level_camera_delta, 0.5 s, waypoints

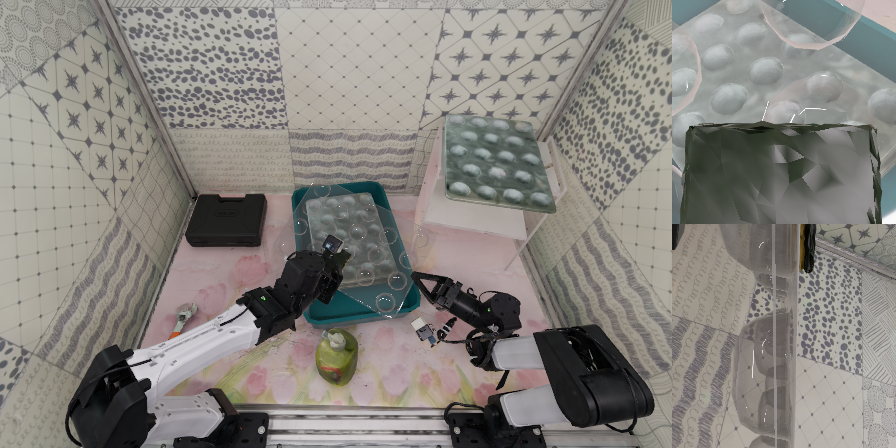R 192 680 400, -82 -12 56, -12 -92 -37, 3. L -14 674 426, 38 50 78, 84 16 -51, 51. Camera 884, 0 77 64, 100 0 0

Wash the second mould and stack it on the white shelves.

R500490499506500501497 L560509461501498499496
